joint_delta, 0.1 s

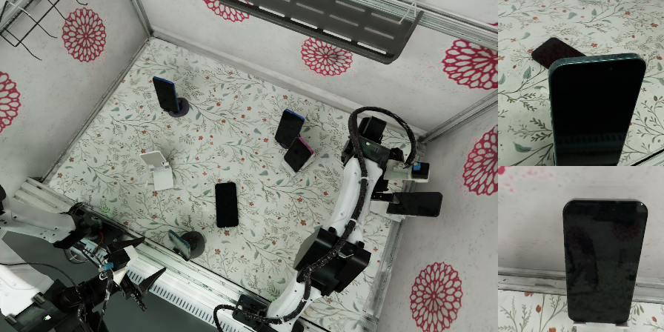R joints -3 131 119 -64 58 75, 481 -462 179, 11 -86 -51, -99 -10 -4, 93. L joints -116 79 51 -62 -60 -95, 35 47 171, 78 -39 -49, -40 -91 8, 92. Camera 161 -170 853, 27 13 -95, 43 -90 0

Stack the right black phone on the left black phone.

R496515523438531526500 L472522475508423452501
